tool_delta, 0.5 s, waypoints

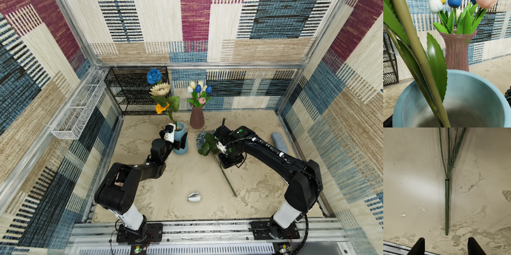R 165 736 347, 0 100 1, 92 0 39, 43. L -85 694 524, 41 7 91, 91 -1 -41, 90. Camera 870, -1 78 62, 100 2 0

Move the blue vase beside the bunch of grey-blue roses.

R499500501500499500485 L500500500500500500460
